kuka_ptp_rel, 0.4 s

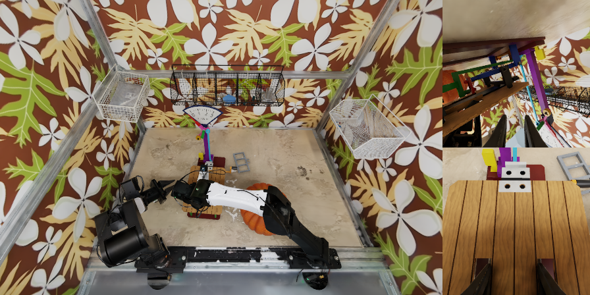R joints 71 136 119 -61 40 71, 266 139 108, 65 -5 -76, -8 -100 0, 48. L joints 30 80 22 7 69 -114, 286 286 111, 65 -71 -29, 76 58 28, 19. Camera -118 66 881, 63 0 -78, 0 -100 0

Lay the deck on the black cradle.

R: PTP_REL {A1 -0.01, A2 0.08, A3 -0.04, A4 0.02, A5 0.38, A6 0.43}
R: GRIP(63.2)
L: GRIP(20.0)
